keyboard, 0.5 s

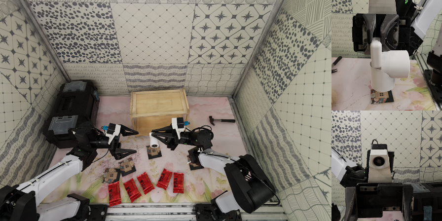R -32 570 340, -97 -26 0, 0 2 100, 12. L -121 613 324, 100 1 1, 1 -2 -100, 86. Camera 882, 1 78 63, 100 -2 0

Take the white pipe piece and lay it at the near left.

R> x6 L> d46 f2 s1 x1
